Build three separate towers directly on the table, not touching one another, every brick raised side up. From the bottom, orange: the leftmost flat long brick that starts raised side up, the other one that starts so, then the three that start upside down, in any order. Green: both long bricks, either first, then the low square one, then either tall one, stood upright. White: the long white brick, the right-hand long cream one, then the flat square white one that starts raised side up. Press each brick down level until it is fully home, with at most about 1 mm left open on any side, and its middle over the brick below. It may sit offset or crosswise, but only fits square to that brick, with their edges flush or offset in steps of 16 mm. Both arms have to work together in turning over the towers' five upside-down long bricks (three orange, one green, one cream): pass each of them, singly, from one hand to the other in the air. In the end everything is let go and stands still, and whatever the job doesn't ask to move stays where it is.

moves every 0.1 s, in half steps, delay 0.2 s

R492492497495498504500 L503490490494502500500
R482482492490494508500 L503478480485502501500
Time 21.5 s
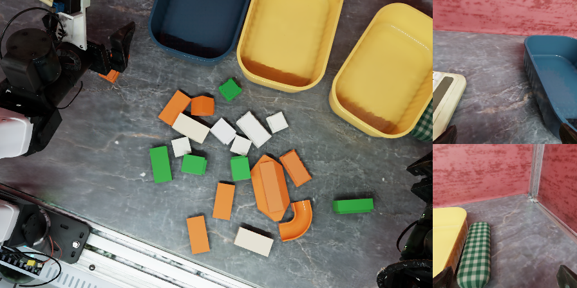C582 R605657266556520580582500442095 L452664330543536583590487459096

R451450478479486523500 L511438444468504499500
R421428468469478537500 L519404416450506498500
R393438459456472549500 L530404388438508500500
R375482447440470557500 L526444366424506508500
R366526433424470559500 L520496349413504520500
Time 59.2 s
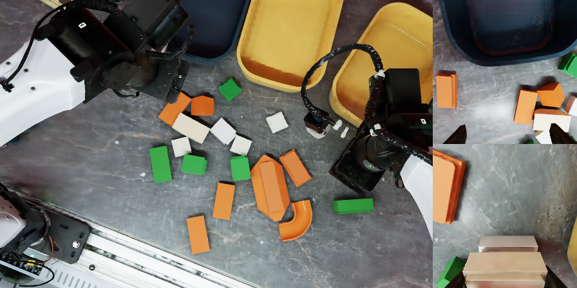C582 R561674268501600497556502583063 L475659302516596524592494462078

R502490499
R500490500
R500490500
R500490500
R500490500
R500490500
R500490500
R500490500
R500494500
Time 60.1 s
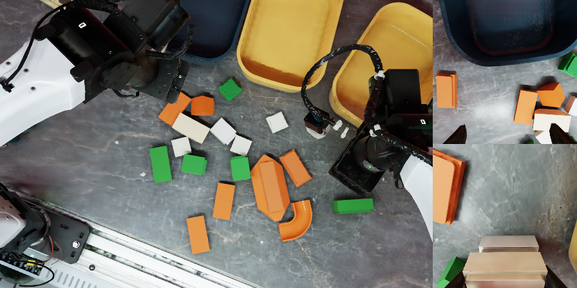C582 R561674268501600497556502583063 L475659302516596524592494462078

R500496500
hold
R501498504
R501498504
R501498504
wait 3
R503500501
R506500500
R507502497
R510506498
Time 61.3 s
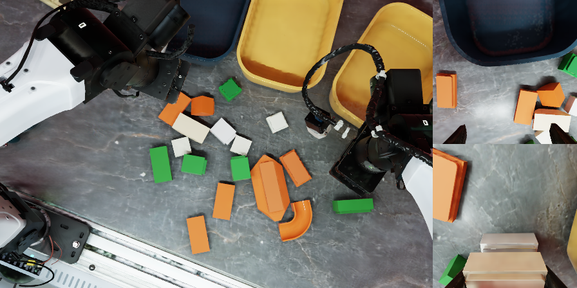C582 R561673268501600498556502582063 L475659302516596524592494462078

R507510497
R506514498
R504516499
R503518497
R504518494
R503518492
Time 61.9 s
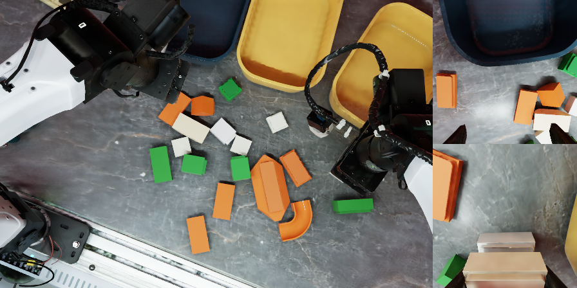C582 R562673268501600498557501582063 L475659302516596524592494462078

R504516494
R504516494
R504516494
R504516494
R502514495
R501508497
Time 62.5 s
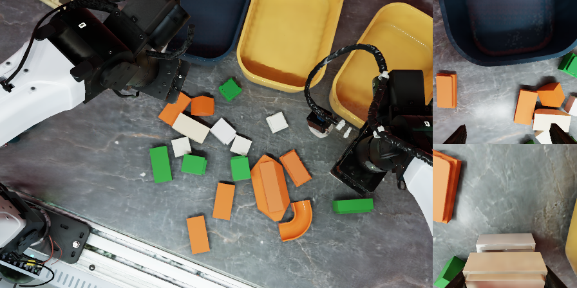C582 R562674268501600499557501582063 L475659302516596524592494462078

R502506499
R501506497
R501504497
R499504498
hold
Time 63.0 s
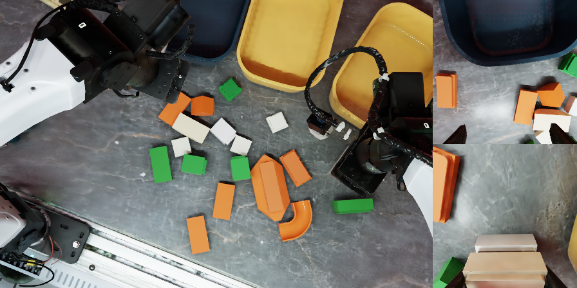C582 R562675268501600499556501583063 L475659302516596524592494462078

hold
hold
R501502497
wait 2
R502506499
R502508499
R502512499
R502514499
R502514499
R501514497
R500520496
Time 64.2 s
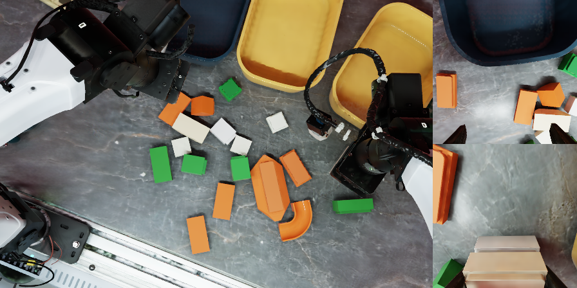C582 R562676267501600498556501583063 L475659302516596524592494462078

R500526494497498499490
R502528493
R501528491
R501528491
R500528489498500501490
R500528489
R501528487499500503490
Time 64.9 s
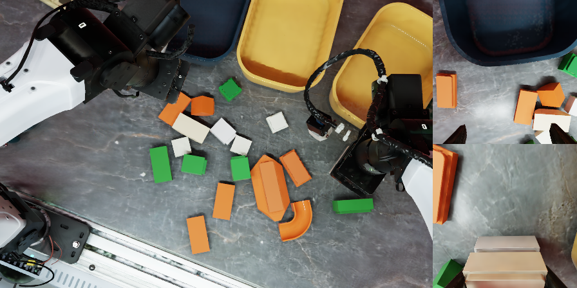C582 R562676267501600498556501583063 L475659302516596524592494462078

R501528491496500501490
R499528492491500499490
R500528494489500498490
R500528494486500497490
R500524496490500497490
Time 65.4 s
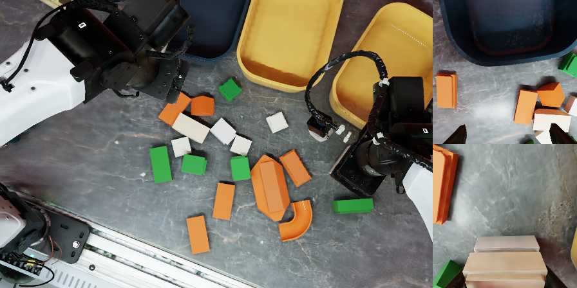C582 R562676267500600500556500583063 L475659302516596524592494462078

R501518497495500498490
R502514499500500500490
R502510499
R500510500
R500510500
R500510500
R500510500
R500510500
R500510500
R500510500
R499510498
R499510498
R499510498
R499510498
R499510496
R499510498
R499498498
R499486498
R499474503
R499462503
R499464503
